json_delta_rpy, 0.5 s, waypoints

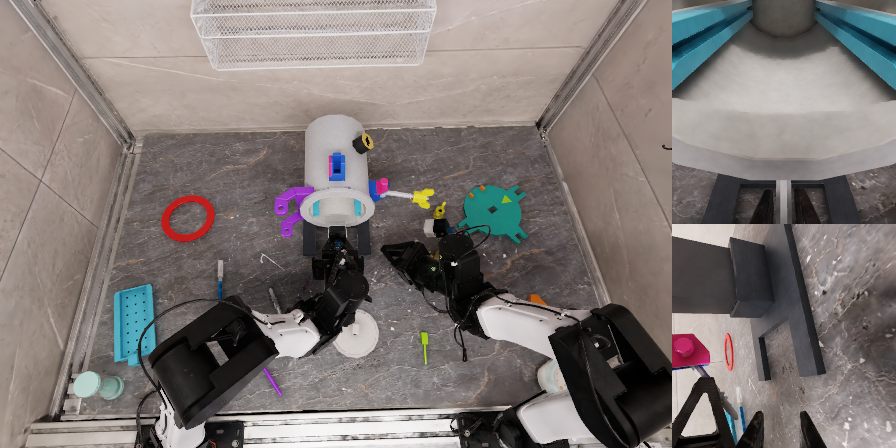R 349 -97 73, 60 64 -47, -19 -46 -87, 22. L 380 14 100, 98 -2 -21, -1 -100 2, 11. Camera 33 30 838, 45 -2 -89, -4 -100 0

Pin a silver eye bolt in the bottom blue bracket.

{"right": {"position": {"x": -50.6, "y": -95.8, "z": -32.9}, "rotation": {"roll": -35.7, "pitch": 10.5, "yaw": 1.6}}, "left": {"rotation": {"roll": 0.1, "pitch": 0.0, "yaw": 0.1}, "grip": 0.00}}
